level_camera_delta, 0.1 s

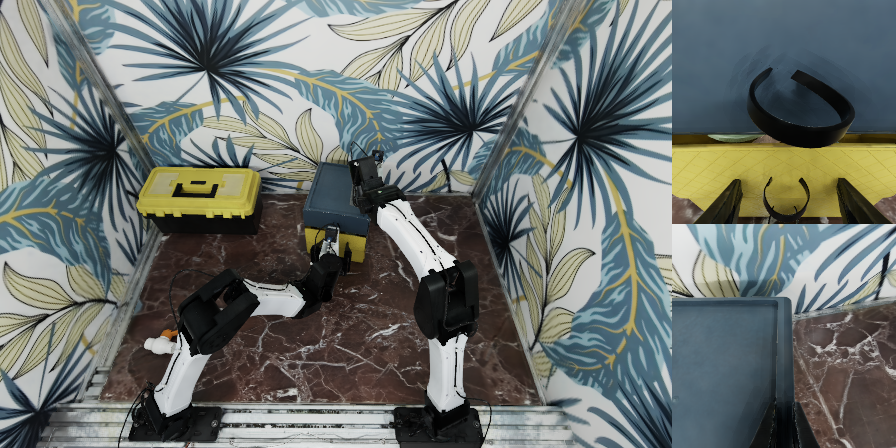R 106 681 637, 14 65 75, 98 1 -19, 11. L 3 806 547, 19 24 95, 98 0 -19, 67. Camera 920, 1 79 61, 100 -1 0

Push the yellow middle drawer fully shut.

R500502497497500499489 L500500517500501500501
